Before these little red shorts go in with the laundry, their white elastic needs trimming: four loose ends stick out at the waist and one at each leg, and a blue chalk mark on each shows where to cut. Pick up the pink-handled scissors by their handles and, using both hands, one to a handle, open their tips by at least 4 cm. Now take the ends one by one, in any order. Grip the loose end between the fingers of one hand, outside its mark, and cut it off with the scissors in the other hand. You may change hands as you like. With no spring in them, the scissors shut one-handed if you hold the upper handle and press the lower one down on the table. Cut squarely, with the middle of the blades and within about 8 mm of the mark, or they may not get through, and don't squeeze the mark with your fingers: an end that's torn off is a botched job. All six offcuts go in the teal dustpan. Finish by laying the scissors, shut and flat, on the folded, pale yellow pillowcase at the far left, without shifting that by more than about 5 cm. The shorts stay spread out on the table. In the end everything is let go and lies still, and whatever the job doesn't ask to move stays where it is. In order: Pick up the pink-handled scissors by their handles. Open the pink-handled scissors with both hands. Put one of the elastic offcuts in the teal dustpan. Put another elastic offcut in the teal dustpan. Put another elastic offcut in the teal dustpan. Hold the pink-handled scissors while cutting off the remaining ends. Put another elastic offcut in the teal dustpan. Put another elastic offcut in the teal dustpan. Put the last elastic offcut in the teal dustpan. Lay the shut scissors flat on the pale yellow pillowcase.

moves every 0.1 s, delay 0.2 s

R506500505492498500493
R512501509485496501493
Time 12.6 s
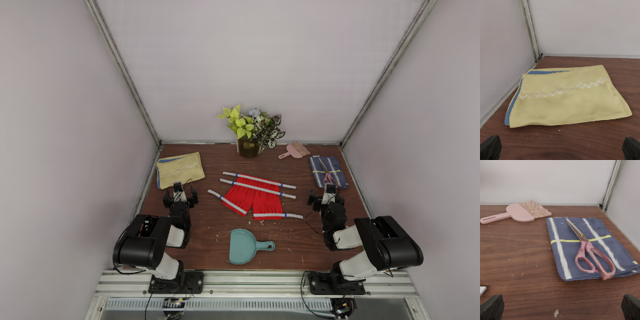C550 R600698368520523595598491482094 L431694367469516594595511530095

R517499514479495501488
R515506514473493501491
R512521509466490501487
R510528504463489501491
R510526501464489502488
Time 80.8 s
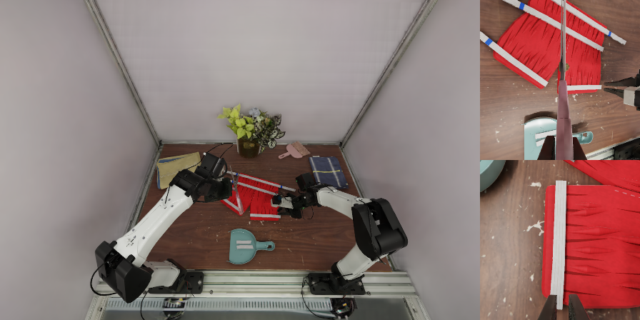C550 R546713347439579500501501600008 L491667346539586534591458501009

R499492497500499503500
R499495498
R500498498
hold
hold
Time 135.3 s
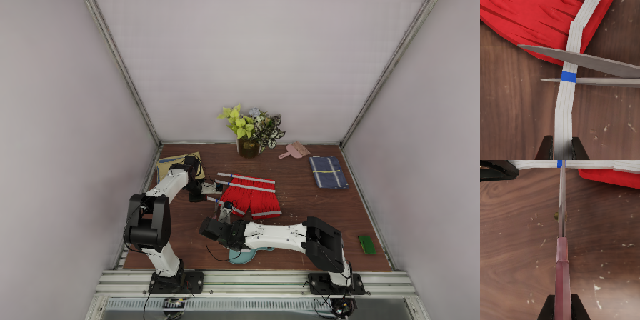C550 R474704327462578549587548490009 L461706361527596508504507400012

R499508502502502497492
R499507501502502498492
R500506500
R501503499
R501502499
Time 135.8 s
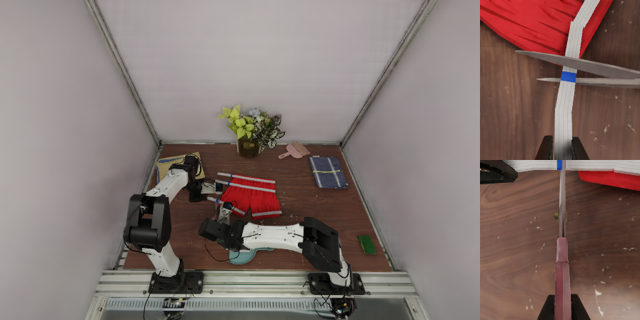C550 R474705327464578552587547489009 L461706361528596508504507400012

R501502499
R501502499
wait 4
R498502499501500499492
R496503500503501498492
R494503500505502498492
R494503500506503499492
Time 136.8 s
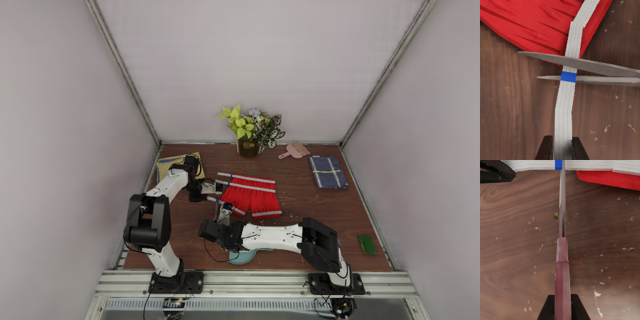C550 R473706327465577553588547489009 L461706361528596508504507400012

R497502501507504499492
R498503503508505500492
R497503504509506500492
R496503504509506500492
R496503504509506500492
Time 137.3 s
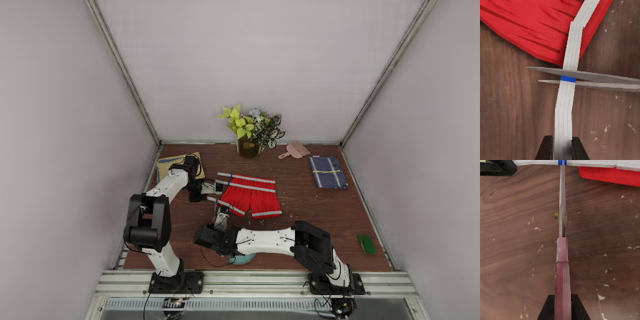C550 R472709326469574560589545490009 L461706361528596508504507400012

R497503504509506501492
R496504504509505501492
R496505504509505501492
R497506504509506500492
R497504504509506500492
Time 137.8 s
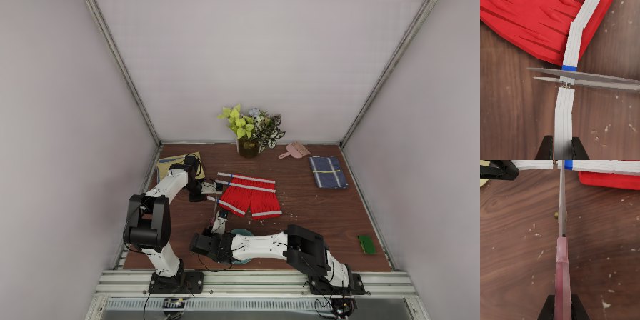C550 R470711327473567569589545490009 L461706361528596509503509400012

R498499504507505501492
R499496504505503501492
R501495504504502501492
R501495505503502501492
R501495505503502501492
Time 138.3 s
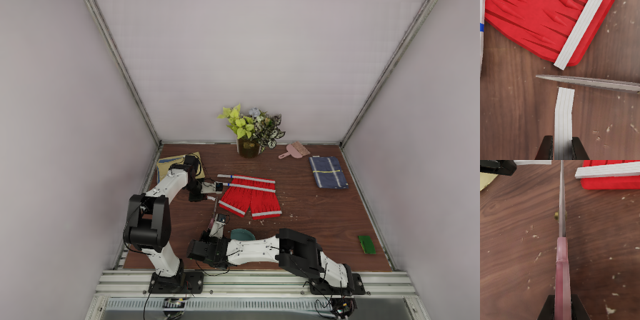C550 R469713326476564573589545490009 L461706361528596509503509400012

R500496504502502501492
R500497503
R500497503
R500498502
hold
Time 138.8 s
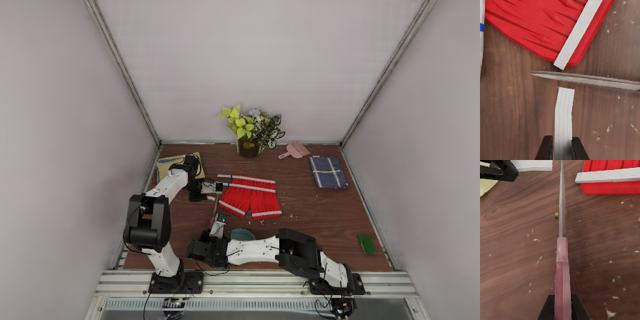C550 R469712327477562575588546490009 L461706361528596509503509400012

hold
hold
hold
hold
hold
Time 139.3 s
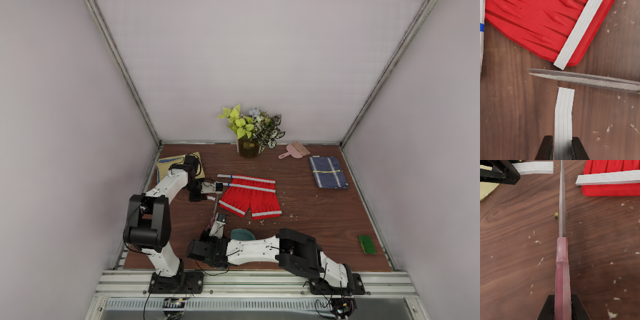C550 R469712327477562575588546490009 L461706361528596509503509400012

R505487499497498501492 L495500498
R510473499493496501492 L490498497
R510473498493495501492 L490498496
R515461498490494501492 L487497495
R519455498489493501492 L486495494
R518466496490493500492 L489495494
R525469498490492499492 L495495488
R531474499490491498492 L501494482500501499500
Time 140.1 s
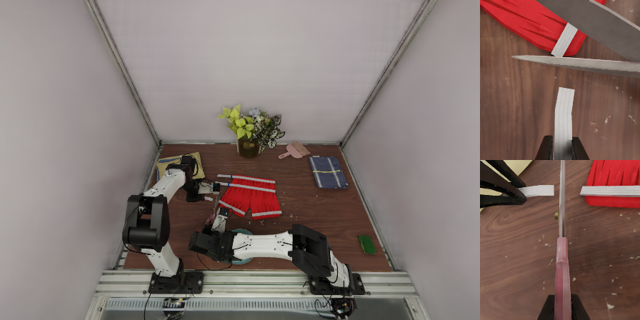C550 R472699328472567569587549488009 L457706360527596508504507400012

R527483498491492497492 L502496483
R531482502493492499492 L510498477499501498500
R533483503494491500492 L518501472498501497500
R534486503494491500492 L520501470498500496500
R532483507495491502492 L526499471499499495500
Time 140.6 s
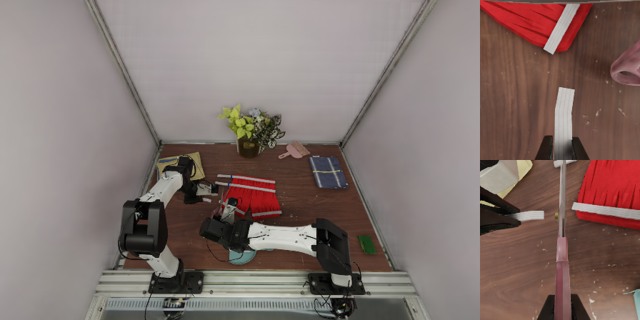C550 R483694330470573562588545489009 L458704355527596508503507400012

R531483508497491503492 L529499471499498494500
R534486507497490503492 L532500468499498493500
R534485509497490503492 L535500467498498493500
R533484509497490504492 L535500468498497493500
R532484509498489504492 L535500468498497493500
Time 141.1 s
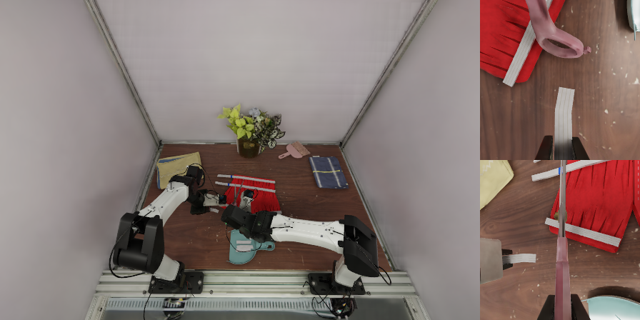C550 R499691337469575558589544491009 L469704343531595505500506400012

R532485508498489504492 L535501467498497492500
R531486507498488504492 L534501468498496492500
R530486507498488504492 L534501469498496492500
R518489501499489504492 L535500469497496492500
R505491495499490504492 L535500469497496493500
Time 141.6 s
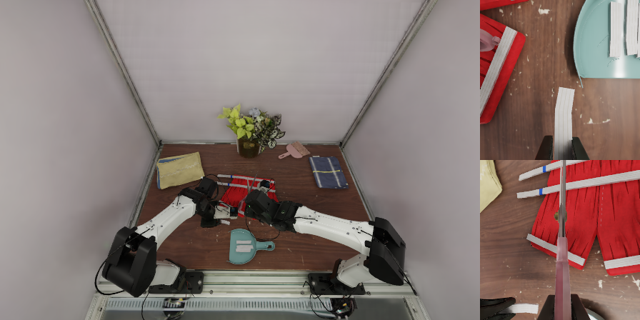C550 R515687344467577555589544493009 L483704329536593503498504400012

R496495490499491504492 L534500470497495493500
R494497489499492504492 L533504470497495493500
R495496491499493504492 L531507473498494493500
R496495492499494504492 L524507480499494494500
R496493494500495504492 L517512490500494495500
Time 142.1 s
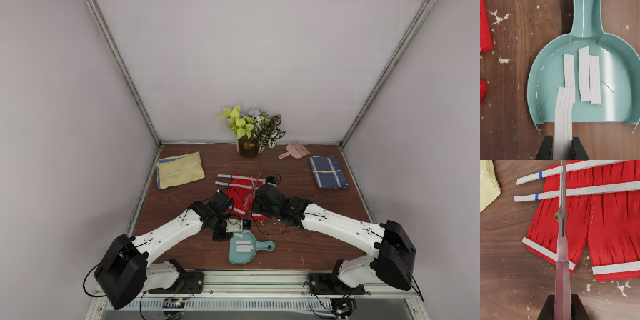C550 R518686345464577553590544496009 L496704315542591499496500400012

R496494496501497503492 L512516498501494496500
R497497498 L508518500502495497500
L506519502502496498500
L504517503502497498500
L502515504502497498500
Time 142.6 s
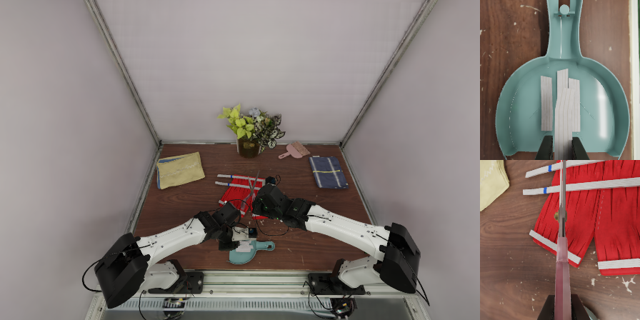C550 R517684343459576551588548500009 L501709311544590498499498400012

L502514504502498498500
L501513503
L501514503
L500514502
L500511502
